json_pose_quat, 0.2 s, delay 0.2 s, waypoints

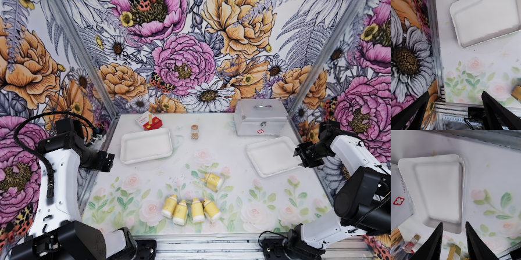R 327 -416 124, 25 6 -97, -93 -25 -26, 40. L 260 427 219, 31 14 -94, -6 -98 -17, 93. Camera -62 58 798, 65 -1 -76, -1 -100 0
{"right": {"position": [0.327, -0.416, 0.124], "rotation": [0.104, -0.785, 0.605, -0.082], "gripper": 0.040}, "left": {"position": [0.260, 0.427, 0.219], "rotation": [0.079, -0.984, 0.044, -0.154], "gripper": 0.093}}

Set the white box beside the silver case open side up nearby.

{"right": {"position": [0.318, -0.418, 0.113], "rotation": [0.091, -0.794, 0.598, -0.067], "gripper": 0.030}, "left": {"rotation": [0.079, -0.984, 0.042, -0.151]}}
